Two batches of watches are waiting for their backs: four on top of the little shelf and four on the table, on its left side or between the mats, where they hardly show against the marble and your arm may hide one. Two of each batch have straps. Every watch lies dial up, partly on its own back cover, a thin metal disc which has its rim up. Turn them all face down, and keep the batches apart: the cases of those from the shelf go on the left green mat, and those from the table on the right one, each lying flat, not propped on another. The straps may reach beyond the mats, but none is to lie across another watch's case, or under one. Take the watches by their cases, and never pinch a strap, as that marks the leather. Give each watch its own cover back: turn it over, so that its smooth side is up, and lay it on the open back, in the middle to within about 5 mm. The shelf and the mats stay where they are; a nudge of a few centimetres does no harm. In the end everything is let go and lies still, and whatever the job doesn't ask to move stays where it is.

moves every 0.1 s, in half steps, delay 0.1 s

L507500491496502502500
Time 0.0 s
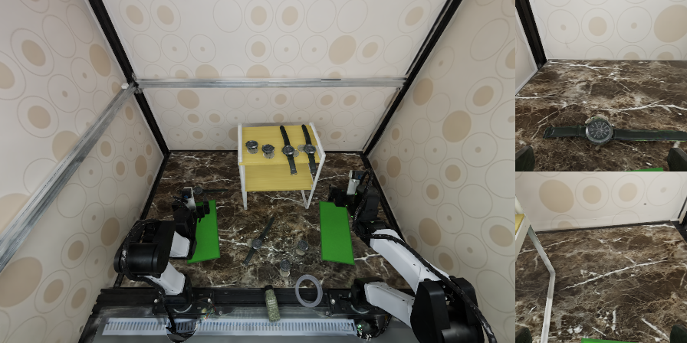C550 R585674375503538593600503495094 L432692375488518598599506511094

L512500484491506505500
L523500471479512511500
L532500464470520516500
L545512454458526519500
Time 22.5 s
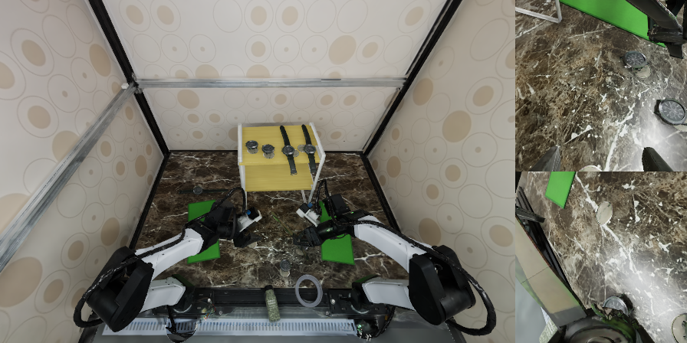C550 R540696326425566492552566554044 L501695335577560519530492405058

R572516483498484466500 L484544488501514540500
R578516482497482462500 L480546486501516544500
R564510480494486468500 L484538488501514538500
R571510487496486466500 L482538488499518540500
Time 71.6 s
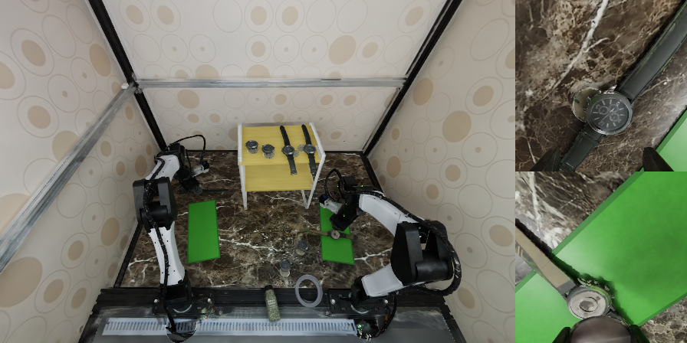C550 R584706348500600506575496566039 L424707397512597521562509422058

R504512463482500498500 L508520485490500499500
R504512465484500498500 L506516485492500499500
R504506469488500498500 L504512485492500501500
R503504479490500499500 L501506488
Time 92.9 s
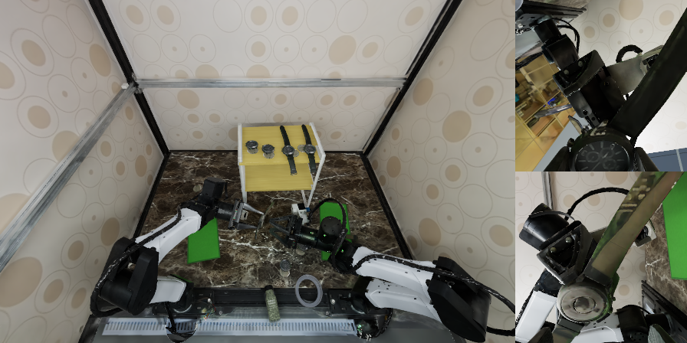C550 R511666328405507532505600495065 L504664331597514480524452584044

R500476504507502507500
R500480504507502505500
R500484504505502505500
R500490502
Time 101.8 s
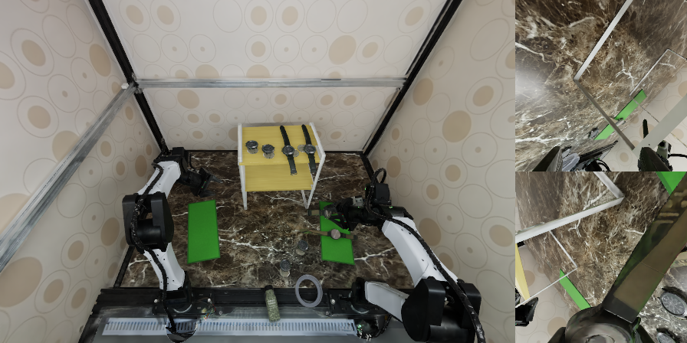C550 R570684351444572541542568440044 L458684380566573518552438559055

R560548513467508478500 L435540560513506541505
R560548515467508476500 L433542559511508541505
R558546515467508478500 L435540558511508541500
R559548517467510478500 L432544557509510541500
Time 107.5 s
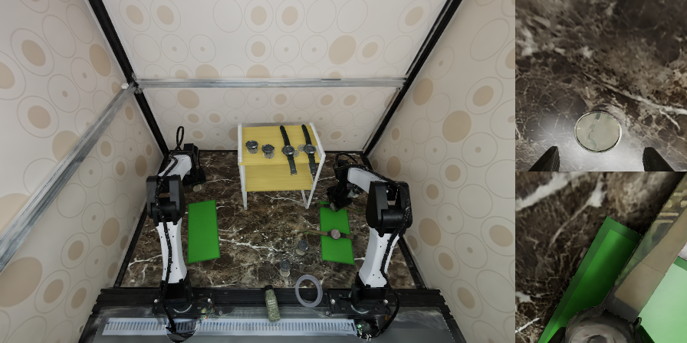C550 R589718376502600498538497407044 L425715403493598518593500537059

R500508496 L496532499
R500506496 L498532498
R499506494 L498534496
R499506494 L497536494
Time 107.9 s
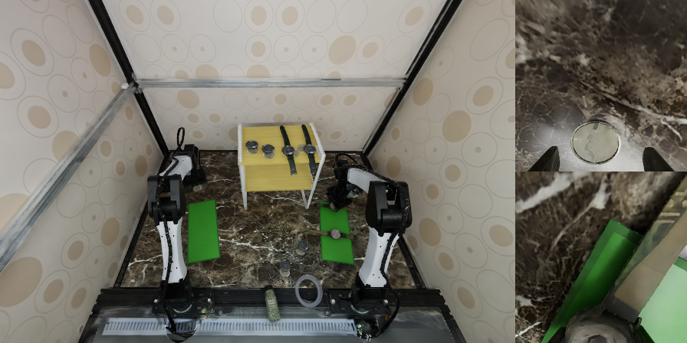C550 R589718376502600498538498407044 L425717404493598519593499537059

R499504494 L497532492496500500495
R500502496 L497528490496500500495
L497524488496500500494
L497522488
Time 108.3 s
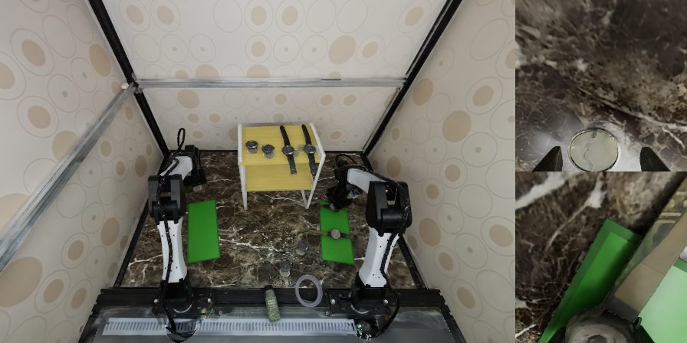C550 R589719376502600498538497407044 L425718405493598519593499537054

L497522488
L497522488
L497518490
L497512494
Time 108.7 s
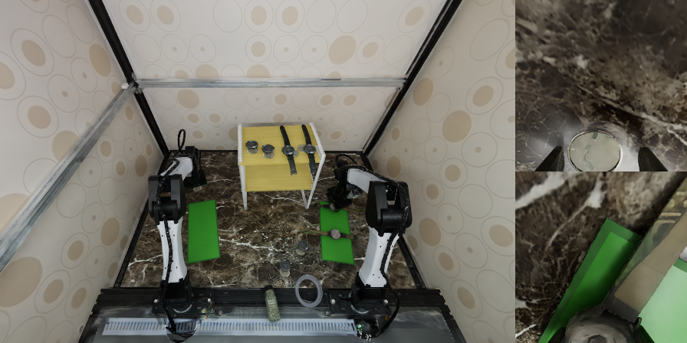C550 R589719376502600498538497407044 L425720404493598518593500537052

L498506498500500500495
L498504498500500500495
L498504498500500500494
L498504496498500500494
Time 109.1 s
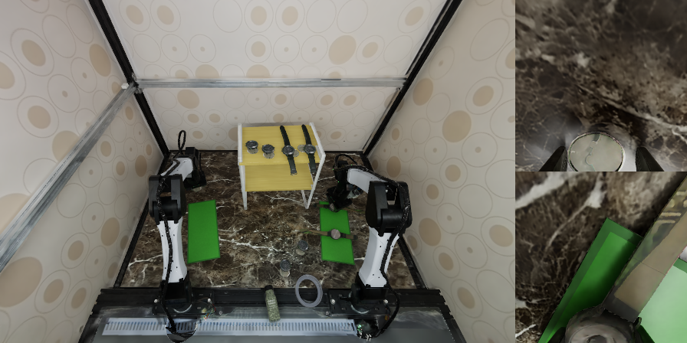C550 R589719376502600498538497407044 L425720404493598518593500537047

L498504496498500498494
L500504496498500498494
L499504494498500498494
L499504494498500498494
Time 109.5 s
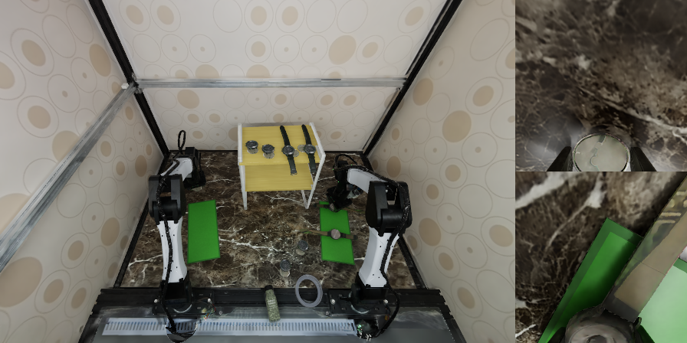C550 R589719376502600498538497407044 L424720404493598519593500537039

L501504496498500498494
L501502496498500498495
L501504496498500498495
L501502496498500498507
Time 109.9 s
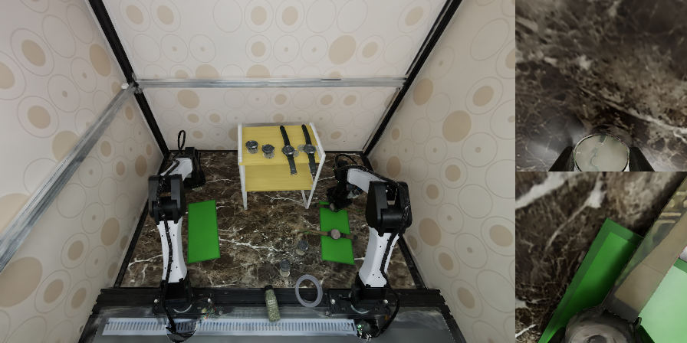C550 R589719376502600498538497407044 L424720404493598519593500537039

L501502496
L500502496
L500502496
L500502496
L500502496
L500502496
L500502496
R500500498500500502514 L500502496
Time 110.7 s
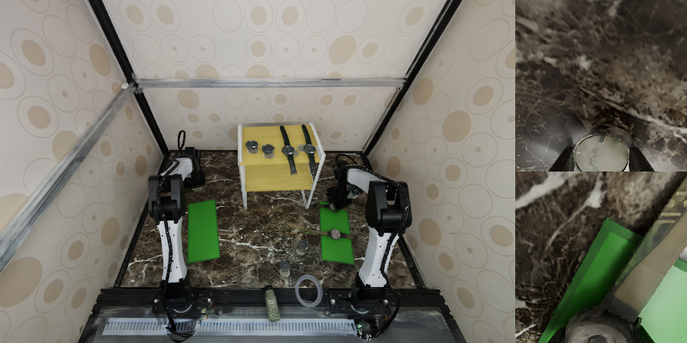C550 R589719376502600498538497407044 L424720404493598519593500537039

R500500498500500502511 L500502496
R500500500500500502506 L500502496
L500502496
R500498504 L500502496
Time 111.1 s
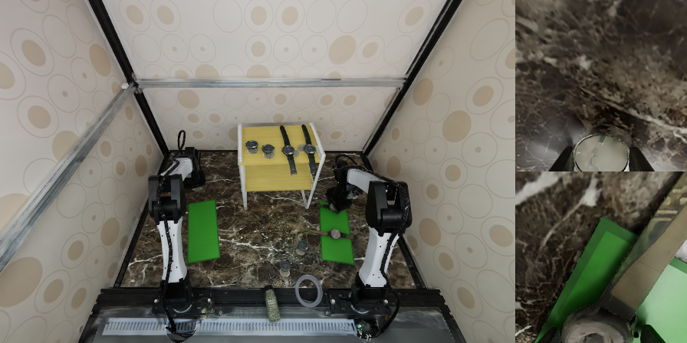C550 R589719375502600497538497407055 L424720404493598519593500537039

R500498504 L500502496
R500482504 L500490496
R498468502 L500480496
R499440504 L500456496
R499412508 L500434498
R479402495513496506500 L509410495500500498500
R460404471520492512500 L518390498504498498500
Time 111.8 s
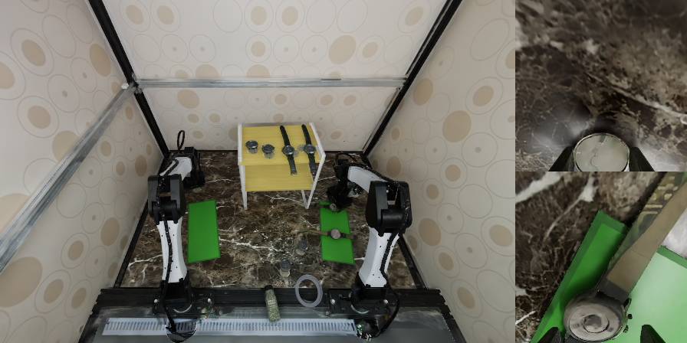C550 R589713375501600496538496407055 L424718401494599514593501537039

R444418453525486519500 L540392479499496490500
R435436450529482525500 L556396463496492484500
R442456469529482525500 L562404462498490482500
R443462481533482526500 L570406459495488478500
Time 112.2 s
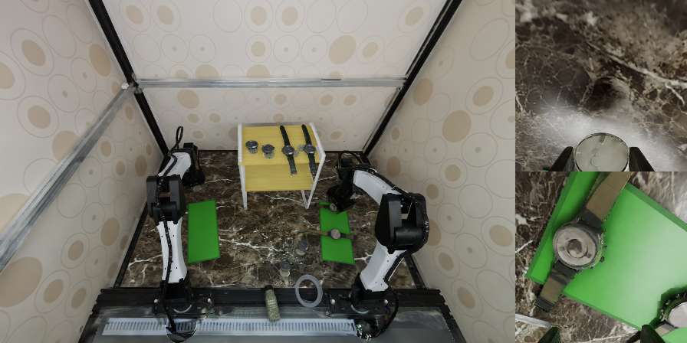C550 R582704364492600504543507410055 L429711396499600507592498539039

R440460487538480528500 L573412455493486475500
R444462491535482526500 L565418458493486477500
R440456489540480527500 L569416455493484475500
R438454491542480529500 L574414450493484475500
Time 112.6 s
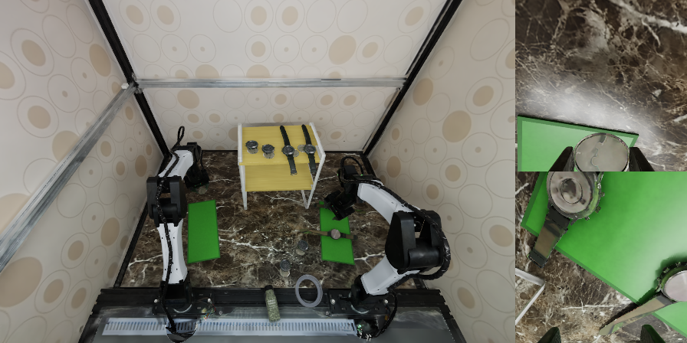C550 R575701359481597514548522415055 L437706389510600498589492545039

R442458491538482528500 L569418455493486477500
R439452493540480529500 L572420449491486475500
R437450494542478531500 L573424441486484471500
R441456493540480527500 L566432444487484473500
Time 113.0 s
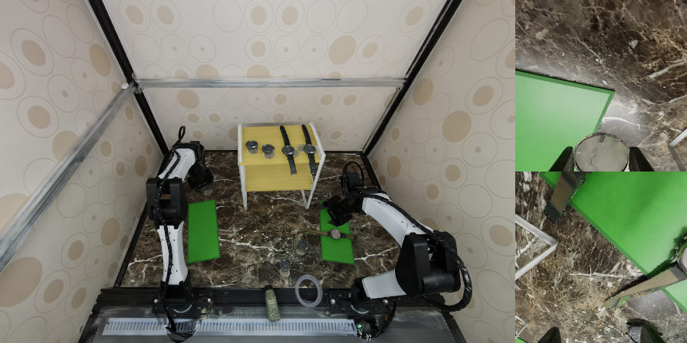C550 R568698353468592524551538423055 L446700383521598493585486550039

R438450490542480529500 L571430437484484472500
R435446492544478531500 L575430434482484472500
R441450493540480529500 L569434439485486474500
R438446491540480531505 L573432437482486472500
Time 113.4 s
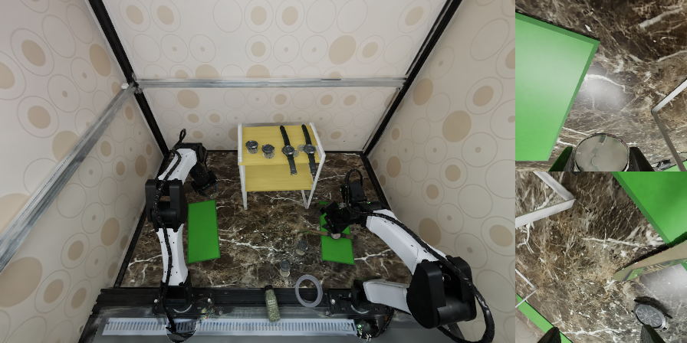C550 R560694346455583532552554433055 L455696375533593485580481557039

R435442492542480533505 L574430432482484470500
R438446491540482529500 L569432437485486474500
R436438490542482533500 L572428433482486472500
R434434490543482535500 L574426432482484470500
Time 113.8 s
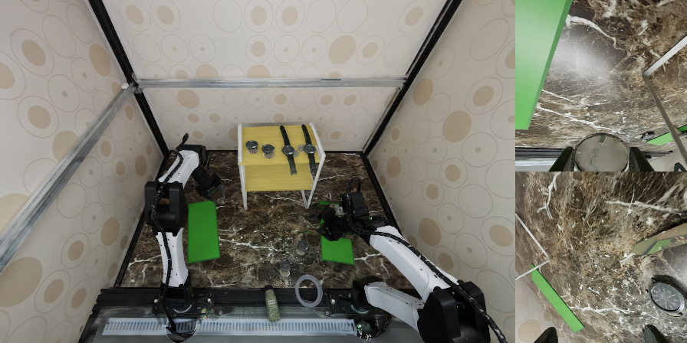C550 R553691342444573538551567445059 L463691368544587480574478563039

R440436491540484533500 L567432437482484472500
R436430490540484533500 L571430435480484470500
R434426490543482535500 L575428434478484468500
R438430490540484533500 L569432437480486470500
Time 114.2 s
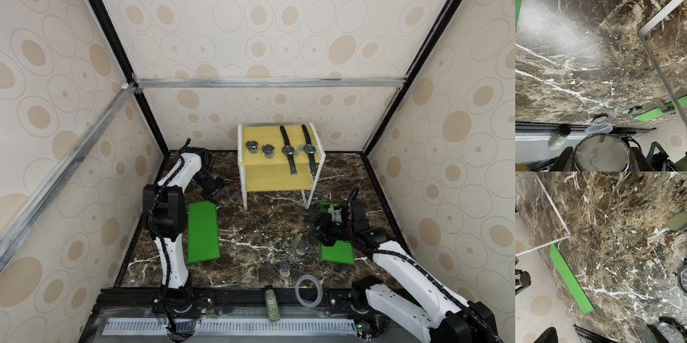C550 R545688336432561541546578459059 L471687360555579475567475570039

R438424490543484535500 L570430433478484470500
R436418488545482539500 L572426433478484468500
R440418491543484535500 L567430439480484470500
R440410489545486537500 L569426441480484468500
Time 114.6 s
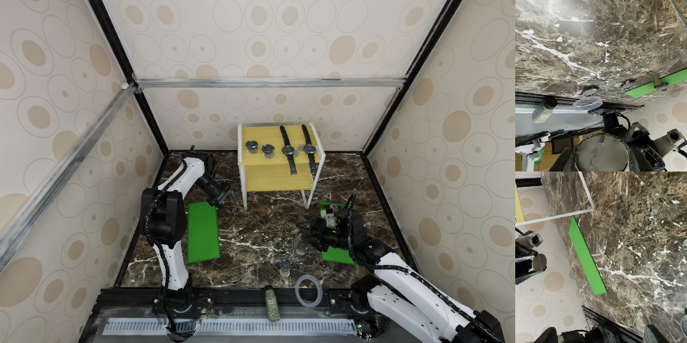C550 R537684331422548540540587472059 L480682351565570470560476576039

R436402488547486540500 L573426441480482466500
R442406491545488539500 L566430447482484470500
R441398493548488542500 L568428447480482466500
R439388497550488546500 L569428451479482462500
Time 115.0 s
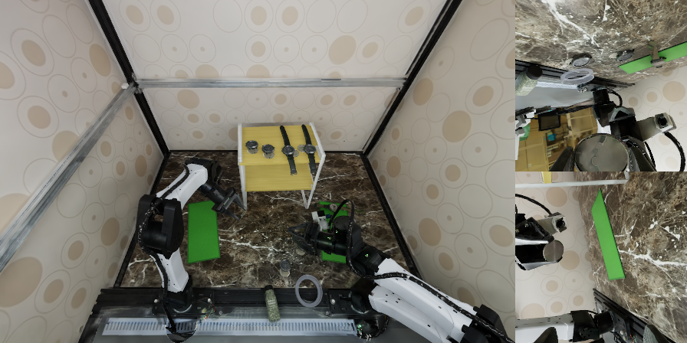C550 R528679326414534537531594487059 L489676343574559468553477582039

R452396500545490541500 L554438461482484468500
R456400505541492539500 L552438465480484466500
R461398509541492539500 L547438472479484464500
R464404504539492538500 L541442473482486466500
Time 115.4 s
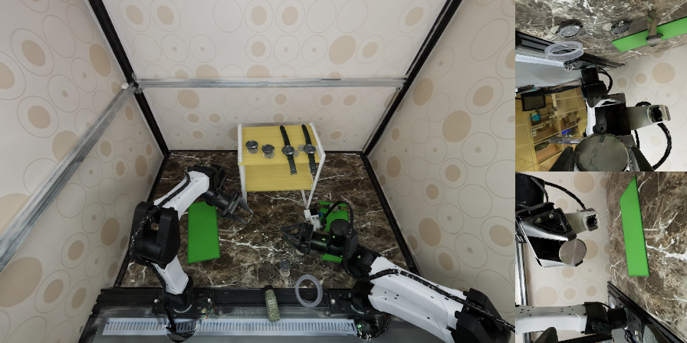C550 R521674326409521534522597499059 L495673337583547469544480588039

R467412508534494534500 L537442477484488468500
R469418508530496529500 L534442484486488467500
R471426508525498525500 L530446484486490469500
R473426509523498523500 L528448484486492471500
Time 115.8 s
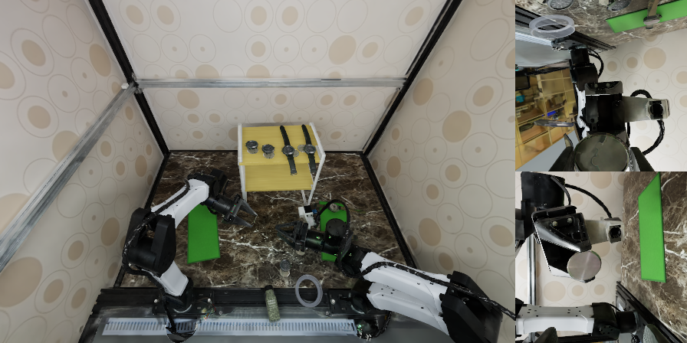C550 R516674326407516532518598504059 L498671334589536471536483592039

R481420510523500525500 L521450489491496477500
R481416512523502525500 L521452489493498479500
R479414513523502525500 L521452487496498480500
R475416513523502523500 L520454481496498480500
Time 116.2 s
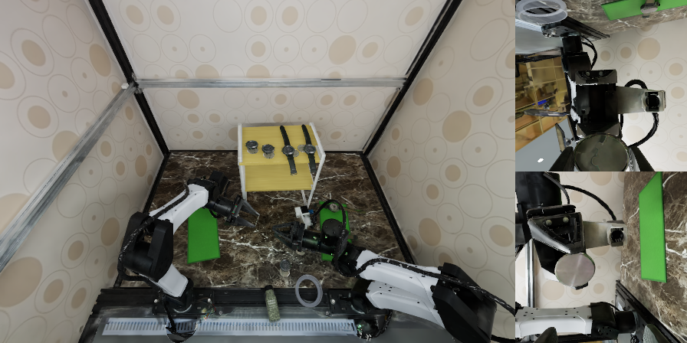C550 R514674326406515531518598505059 L500670334591530473533485593039

R476418515521502524500 L520452481496498480500
R482418514521502524500 L517452488498500482500
R487420512521502524500 L515456492498502484500
R491420509521502524500 L511458493498504486500
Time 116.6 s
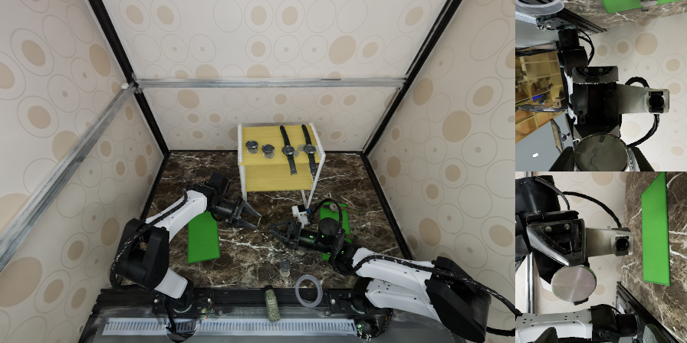C550 R512673327406515532518598506059 L502669333593527475530486594039

R491422507521500524500 L509460489499504488500
R491422507521500522500 L508462487499504488500
R491424507519500522500 L508462487501504488500
R493430505519500520500 L507466489501504490500
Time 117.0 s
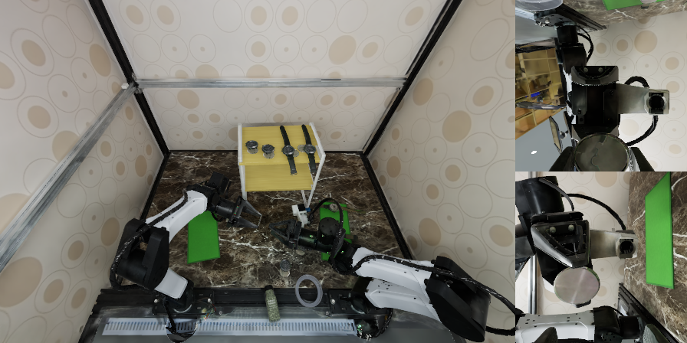C550 R511670328406511532515599508059 L503668332593525474530487594039

R496446502514500516500 L503474492503502492500
R500464500509500511500 L502484498
R500478500507502507500 L502492500
R502484500505500505500
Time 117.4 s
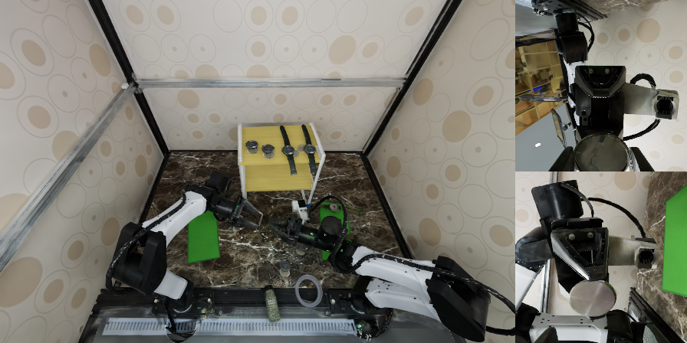C550 R510665328406504533509599513059 L503664331594522473530485594039

R502492500
hold
hold
R502504502
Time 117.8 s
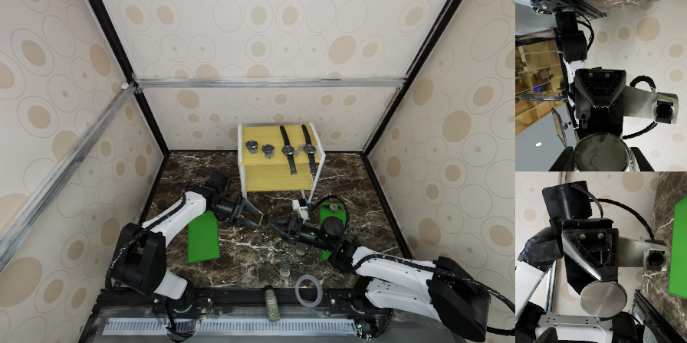C550 R510663328406502533507599515059 L503664331594521473530485594039

R500506500
R500504500
R500504500
R500504500
R500504500
R500504500
R500504500
R500504500
R500504500
R500504500
R500504500
R495504505
R489506507
R481506512
R478502515
R479492513
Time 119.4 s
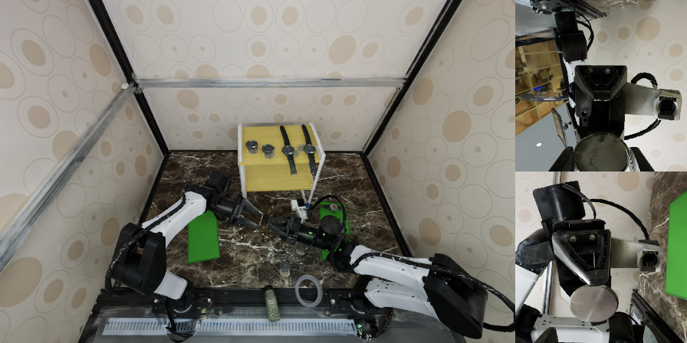C550 R509666330406505533510599513059 L503664331594521473530484594039

R481486510504502503500
R481484508505502505500
R479488507504500503500
R479490509
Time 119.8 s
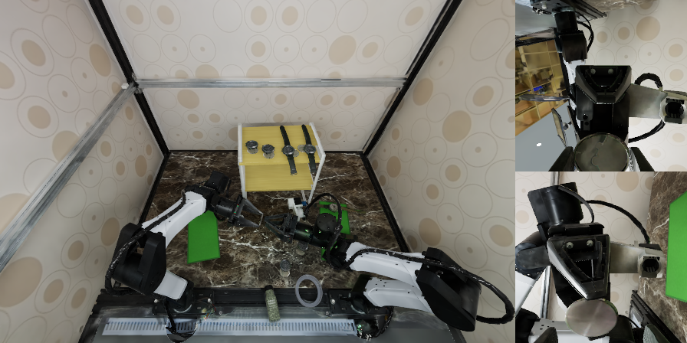C550 R506665331405505532509599513059 L503664331594521473530484594039

R481490508
R485490506504502503496
R490490503504502503500
R492490501504502503500
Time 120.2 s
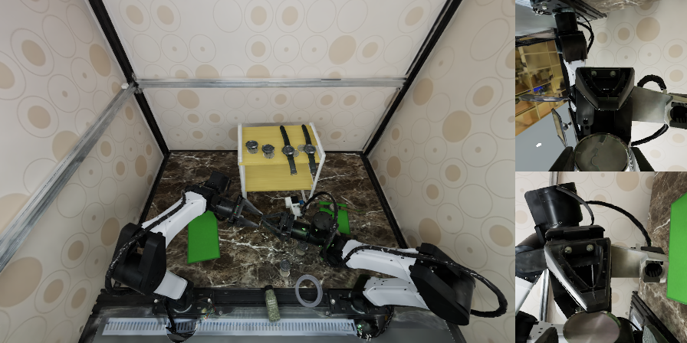C550 R505665332405505532509599513056 L503664331594522473530484594039

R494490501504502503500
R494490501
R494490503
R496492502504502503495
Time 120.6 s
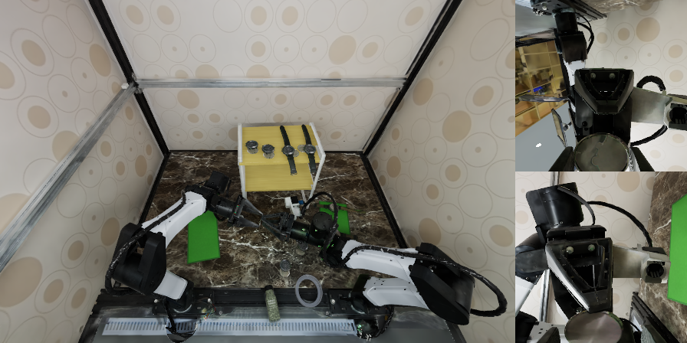C550 R504665332406504533509599514056 L503664331594522473530484594039

R496496502502500502495
R498498500502500502494
R500500500502500500494
R500500500500500500494
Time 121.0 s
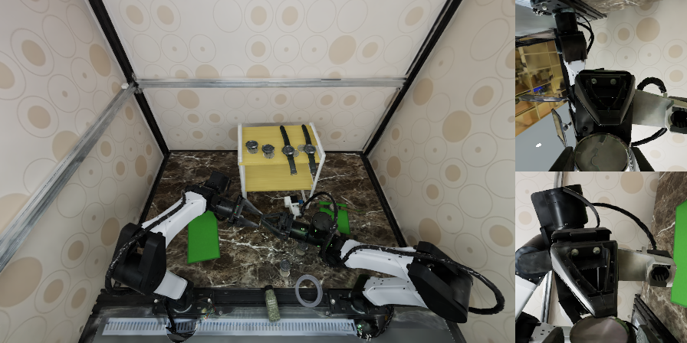C550 R504664332406502533508599515048 L503664331594522473530484594039

R500502500500500500494
R500502498500500500494
R500502498500500500494
R500502498500500498494
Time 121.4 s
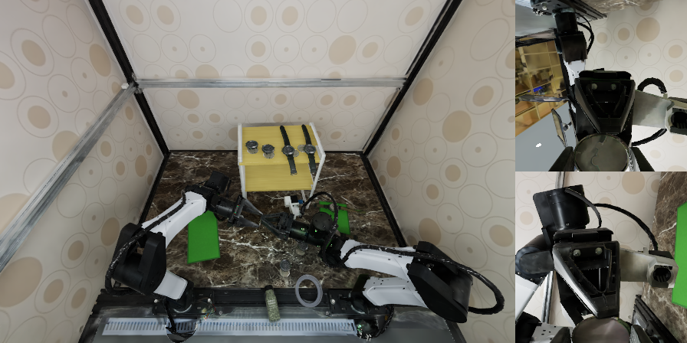C550 R504664332406502533507599515040 L503664331594522473530484594039

R500502498500500498494
R500502500500500498494
R500502500500500498495
R500502498500498500494
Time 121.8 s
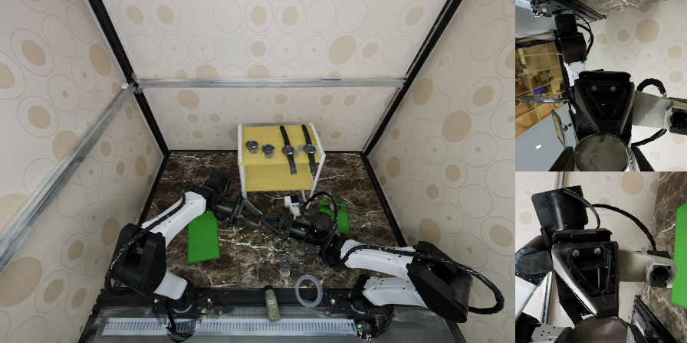C550 R504664332406502533508599515034 L503665332594523474530484594039

R502502498500498500494 L500496500
R502502498500500498495 L500496500
L500494500
R502504500 L502494500
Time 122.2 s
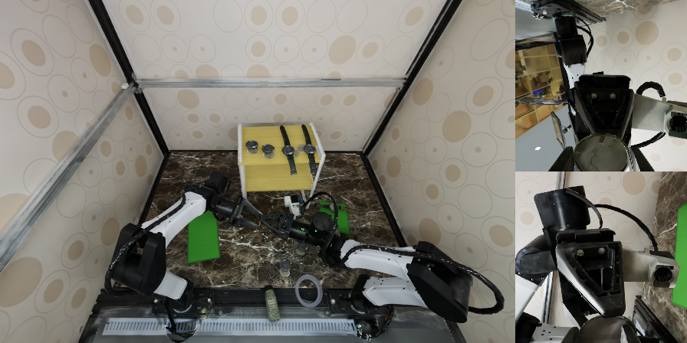C550 R504663332406502533507598516029 L503665332594524474530484594039

R500504500 L502494500
R500504500 L502494500
R500504500 L500494500
R500506500 L500494500
R500506500 L500496500
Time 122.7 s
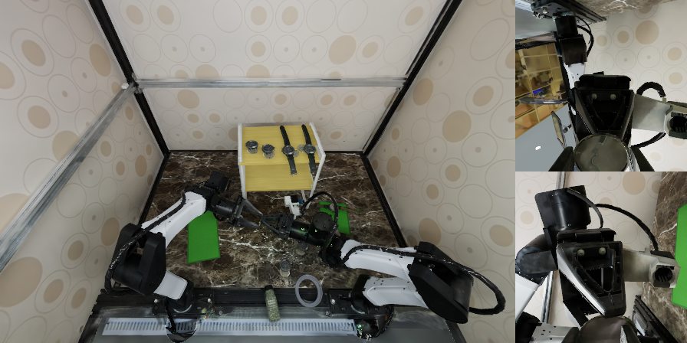C550 R504663332406502533508598516029 L503665331594523474530484594039

R500506500 L500496500
R500506500 L500496502
R500506500 L500496502
R500504500 L500496502
R500504500 L500494502
L500494502
L500494502
L500494502
L500496502
L502496502
